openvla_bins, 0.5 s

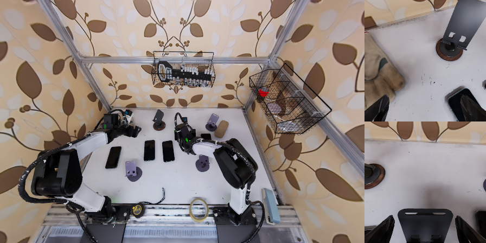R 14 65 863, -6 -27 96, 100 -6 4, 82. L -309 37 841, 27 -9 96, 93 27 -24, 92. Camera 801, 0 -64 -77

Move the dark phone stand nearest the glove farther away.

129 128 131 125 129 127 213 128 128 128 128 128 128 255
